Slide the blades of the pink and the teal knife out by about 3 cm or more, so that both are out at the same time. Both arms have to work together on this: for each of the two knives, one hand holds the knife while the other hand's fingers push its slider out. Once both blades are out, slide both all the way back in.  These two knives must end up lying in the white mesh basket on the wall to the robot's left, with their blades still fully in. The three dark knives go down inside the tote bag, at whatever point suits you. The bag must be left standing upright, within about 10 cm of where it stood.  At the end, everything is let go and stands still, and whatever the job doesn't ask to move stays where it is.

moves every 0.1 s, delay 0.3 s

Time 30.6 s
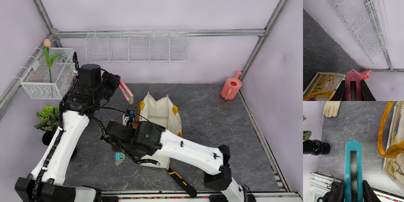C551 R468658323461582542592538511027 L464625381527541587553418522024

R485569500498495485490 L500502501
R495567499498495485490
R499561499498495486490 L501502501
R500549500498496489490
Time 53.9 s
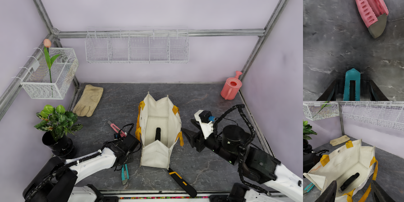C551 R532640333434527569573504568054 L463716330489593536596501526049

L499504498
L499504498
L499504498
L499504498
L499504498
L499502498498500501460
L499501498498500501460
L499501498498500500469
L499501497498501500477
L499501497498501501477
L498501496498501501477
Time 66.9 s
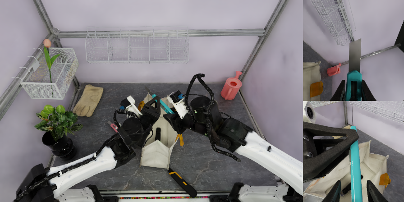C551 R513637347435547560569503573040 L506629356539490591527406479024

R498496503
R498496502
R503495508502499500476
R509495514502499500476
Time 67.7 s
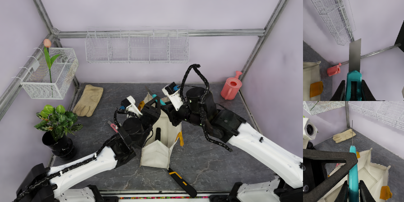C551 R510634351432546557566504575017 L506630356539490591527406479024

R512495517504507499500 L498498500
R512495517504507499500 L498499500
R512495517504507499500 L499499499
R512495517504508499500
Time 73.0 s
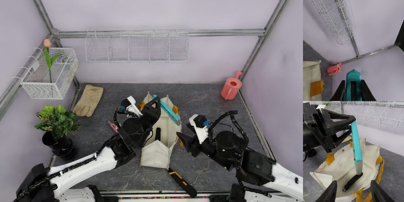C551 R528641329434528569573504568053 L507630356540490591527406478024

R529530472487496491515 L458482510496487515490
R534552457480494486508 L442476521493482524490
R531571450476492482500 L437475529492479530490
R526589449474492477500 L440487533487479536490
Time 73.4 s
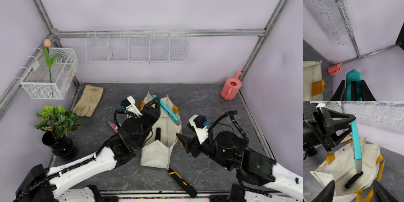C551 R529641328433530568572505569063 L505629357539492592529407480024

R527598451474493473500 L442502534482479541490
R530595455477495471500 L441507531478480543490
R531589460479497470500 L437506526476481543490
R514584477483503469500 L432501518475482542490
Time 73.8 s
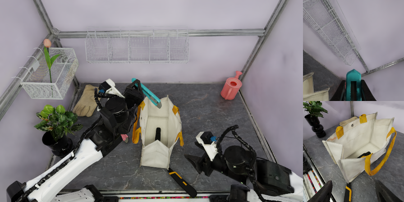C551 R536657312430549553565512575067 L484613365519499598549413490024

R498580490485508468500 L428496512474482541490
R487566503490510475500 L425496505472483540490
R481549509494509485500 L424497501470483540490
R486522509498506497500 L422502495468483539490
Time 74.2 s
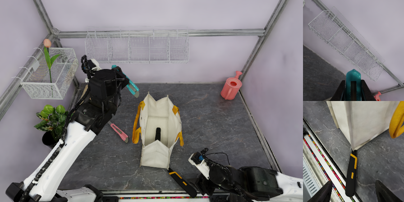C551 R539684300445576534563510577067 L464606375494516598574435515024

R490504507500504503500 L423504492466483537490
R497499505501503503500 L435510491469485532490
R502501504 L448514491472488526490
R505502503 L469520492477493519490
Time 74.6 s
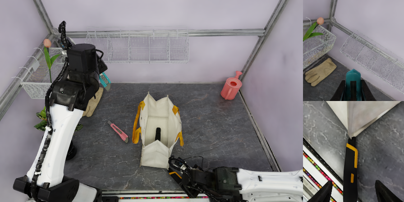C551 R534700301464588531569503573067 L437596377465529589585470543024

R507503503 L483517495483496512490
R507503503 L492514496488498508490
R506503502 L494510498491498506490
R505502501 L494509499493498505490
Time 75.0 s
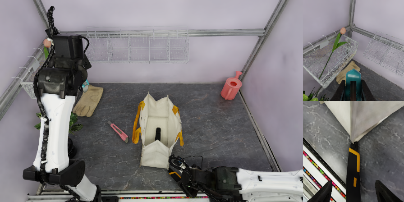C551 R533700301462587531569504572067 L425596376452535580584492554024

R504502501 L494507499494498504490
R504502501 L495507500496498503490
R503501501 L497505500497498502490
L498502500
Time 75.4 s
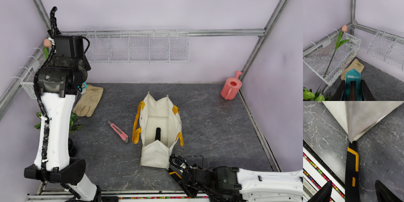C551 R534700301463587532570504571067 L425597375450538578584498554024

L499502500
hold
hold
L500498500
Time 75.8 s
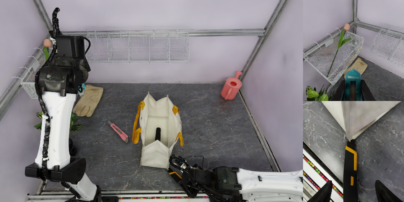C551 R535701301464588532570503571067 L424599375448539576583502556024

L501498500
L501498500
L501498500
hold
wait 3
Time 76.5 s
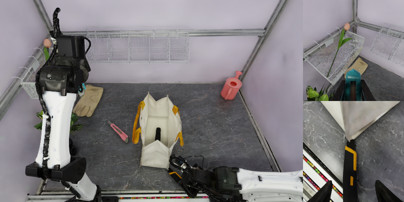C551 R535701301464588532570502571067 L424599375448539576583502556024

R496513499 L486488512506511497490
R493527498 L471476525512521494490
R492536499 L457467533518531495490
R489534500 L461461538521540499490
R486525502500500505500 L473462539523547503490
R483518502501500507500 L480465538524550506490
R484512502501499507500 L489479533520547505490
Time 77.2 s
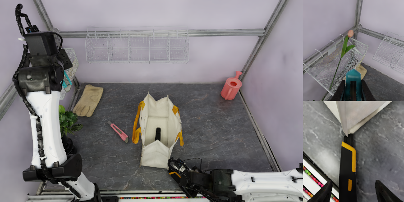C551 R537712301470590532570499571067 L404593379459533585588491547024

R487509501500499505500 L494486526517543504490
R490505500500499504500 L505506525507533501490
R494504499 L511523525498524498490
R497504498 L512538522491516496490
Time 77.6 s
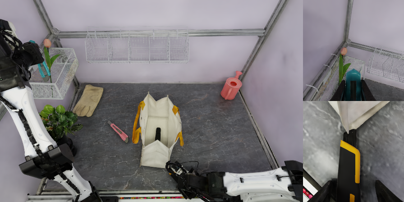C551 R534716302466588533570501571067 L388591390490518598598484513024

R499504498 L508548519487510494490
R499504498 L507553515485507493490
R499504498 L505554513484506493490
R500504498 L503551510485505493490
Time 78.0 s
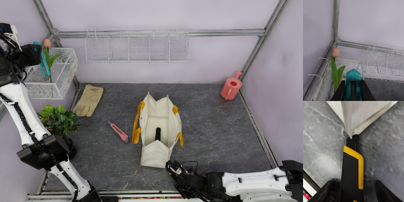C551 R532716302464587533570502571067 L387598397505522598598481499024

R501504497 L502549509485504494490
R502504497 L503538507489504495490
R503504497 L505528506492503497490
R504504498 L506520506494503498490
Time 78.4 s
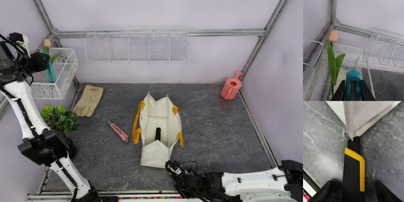C551 R531716302463587533570503571067 L387613400510535593597474500024

R504503498 L505518507495503498490
R504503498 L504518507495503498490
R504503498 L504517506496503498490
R504503498 L504511503497503498490
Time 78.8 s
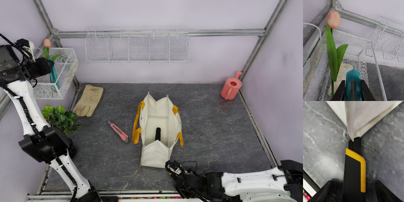C551 R531716302463587533570503571067 L387621402511543590596471502024

R504503498 L504508502498503499490
R504503499 L505508502498503499490
R504503499 L505507502498503499490
R504503499 L505507502498503499490
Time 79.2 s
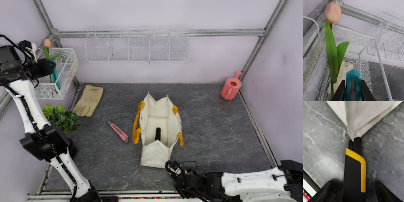C551 R531716302463587533570503571067 L387624403512545588595470502024

R504503499 L504507502498503499490
R504503499 L504507502
R503503499 L504507501
R503503499 L503506501
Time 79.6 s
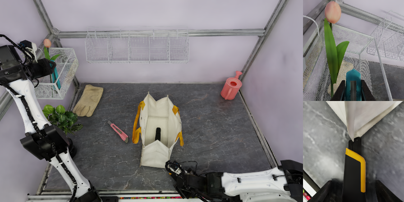C551 R531716302463587533570503571067 L387624403512546588595470502024

R504503499 L502506501
R504503499 L502506501
R504503499 L501506501
R504503499 L500506500
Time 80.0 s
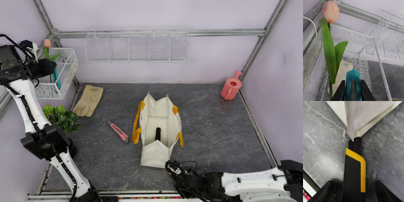C551 R531716302463587533570503571067 L388624403513546588596471501024

R504503499 L500505500
R503503499 L500505500
R504503498 L500505500
R503503498 L499504500
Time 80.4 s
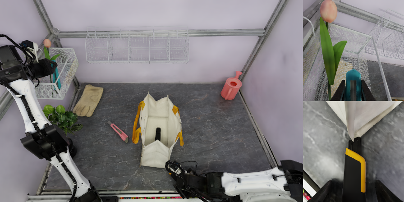C551 R531716302463587533570503571067 L388624404515546588595470500024

R504503499 L499504500
R504503499 L499503499
R504503499 L498502499
R503503499 L498501499
R504503499 L498500499
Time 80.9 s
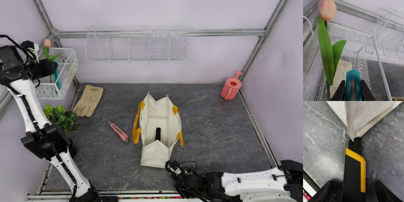C551 R531716302463587533570503571067 L389625404515546587595470499024

R504503499 L498498499
R504503499 L499496499
R504503499 L499496500
R504502499500500498460 L500497500
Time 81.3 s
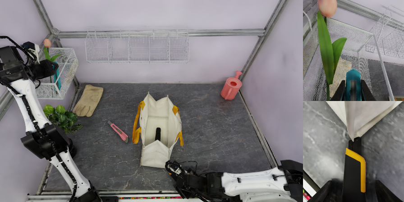C551 R531716302463587533570503571067 L389627404516547587595468500024

R504501499500500498460 L500498500
R503500499500500498460 L500498500
R503500500500500498467 L500496499
R503500500499500498468 L501492497502499502514
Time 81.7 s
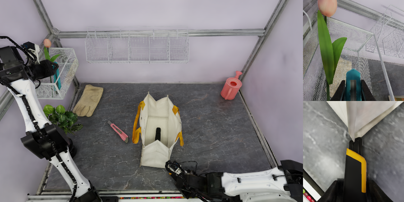C551 R531716302462586533570504571033 L389627404516548586595468500024

R504500500499500498468 L501490497503499502505
R503500499 L501489497503499502500
R503500499 L503479496506500503500
R503500499 L503477496506500504500
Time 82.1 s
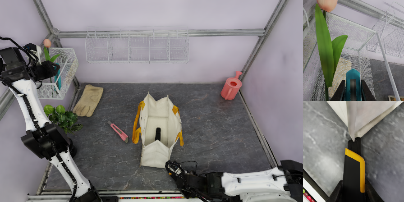C551 R531716302462586533570504571033 L389632405517550585594466502033

R503500499 L503480497505501503500
R503500499 L501486499504501502500
R503500499 L500494501502501501507
R502500499 L500500502501501500508
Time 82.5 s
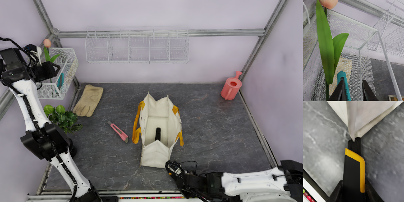C551 R531716302462587533570504571033 L389629404515549586595468502029

L500501501500501500505
hold
hold
L500503501
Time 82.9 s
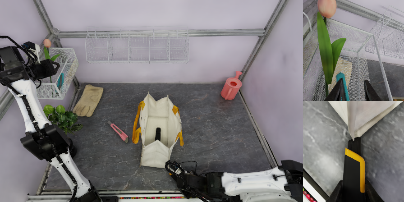C551 R532716302463587532570502572033 L389626404515547587595469501036

R505491495 L500505501
R511481490 L499505501
R512461486500500500490 L498487497505500502500
R505443486500499502490 L497468492511500504500
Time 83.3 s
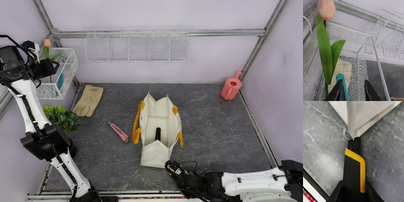C551 R532716302464588532570502572033 L389625404515546588595470500036

R497426479497496502490 L508458484513499505517
R497419471493492499490 L523447474514499505517
R498417469490493500490 L551452470508498501510
R497418472489496502490 L568462472503495497500
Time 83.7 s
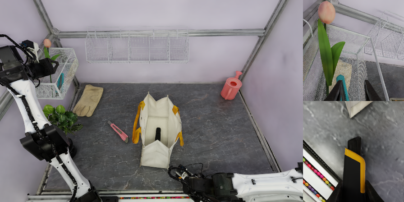C551 R540709295472592527567498574033 L389623404515543589596471499039

R487417487491504510490 L576494480492490491500
R476416499493509516490 L569523485483484487500
R465415514496515522490 L548554489475476485500
R458415525498519526490 L532575490469471485500
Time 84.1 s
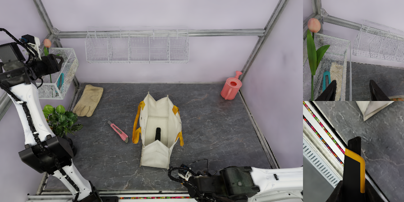C551 R541681285474596513561505579033 L409610394516538591596471496053

R454417537501523528490 L521586489467469489500
R453418544502524529490 L515586487468469492500
R453421553504526528490 L512585484470470497500
R453423560505527527490 L510585483471471499500
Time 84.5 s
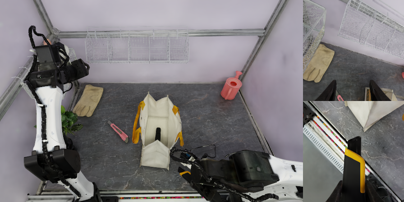C551 R535660289466593513569516570033 L428624392511556582591462514053

R453434570505528523490 L510589482472473502500
R454442577505529521490 L510592481473475505500
R457461583504529516490 L510592476475477507500
R459474586503527513490 L510588474478478509500
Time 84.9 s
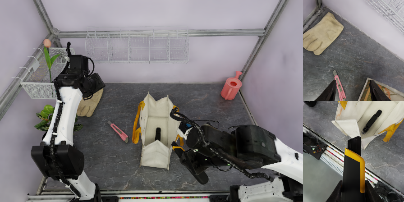C551 R525641304457587523582527550033 L437648388499578563584467543053

R464494585500525509490 L509584472481480511500
R467507583499523507490 L508581473484482512500
R471521576497520505490 L502568478489485511500
R473528571497518505490 L497555483493488510500
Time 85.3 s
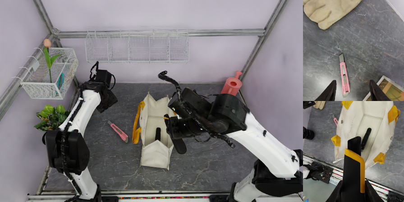C551 R515636331464587533593531519033 L445680380486592535576487563053

R476518558500514508490 L493531491498490508500
R479507546504511511490 L491515496500493507500
R483490530508507512490 L490506497500494506500
R484479523511504513490 L490506494499495506500
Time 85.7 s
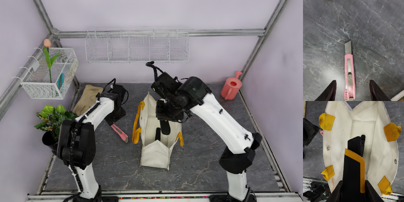C551 R510652351476593527597525497033 L449698375478595523571499570053

R483478521512503512490 L491506492498496506500
R484478522513503512490 L491507492498496506500
R484478522513503512490 L492507492497497505500
R484477522513503512490 L495505493497498504500
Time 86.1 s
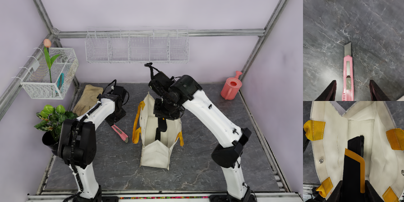C551 R510655353477594524597525493033 L448698376477594525570498572053

R485474521513502512490 L497503495498499502500
R488475518512502510490 L499502497
R490477516511502509490 L500501497
R492482513509501507490
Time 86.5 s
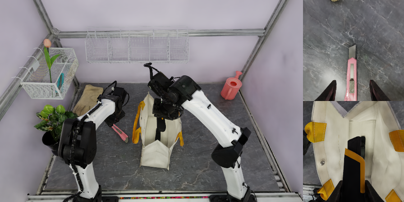C551 R508655355475593526596527492033 L446699375472593524567501574053

R493489509506501505490
R495496507503500503490
R496501504
R497503502
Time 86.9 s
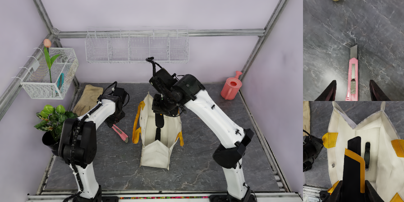C551 R507650357470589533594534493033 L446700375471593523567502574053

R498504500
R499504499
R499504499
R499504499
